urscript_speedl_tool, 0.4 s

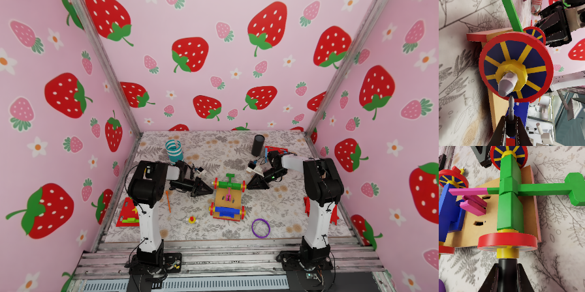R 168 812 454, -79 58 -20, 11 45 89, 19. L -35 814 425, 95 26 -15, 26 -97 -3, 10. Camera 863, 1 74 67, 100 -1 0

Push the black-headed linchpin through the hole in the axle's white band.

speedl(in_tool([0.000, 0.000, 0.000, 0.00, 0.00, 0.00]), a=5) # right
rq_move(255) # right
speedl(in_tool([0.013, 0.000, -0.004, 0.00, 0.00, 0.00]), a=5) # left
rq_move(255) # left
